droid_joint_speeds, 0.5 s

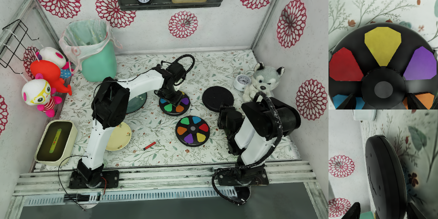R joints 13 98 1 73 12 96, 309 -272 44, 93 0 -36, -36 1 -93, 55. L joints -43 128 103 -49 -1 -6, 367 -31 49, 22 -18 -96, -60 -80 1, 64. Camera -198 -1 832, 55 1 -84, -1 -100 -2

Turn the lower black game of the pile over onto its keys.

[0.00, -0.80, 0.02, -0.82, -0.02, 0.00, 0.40, 0.00, 0.00, 0.00, 0.00, 0.00, 0.00, 0.30]
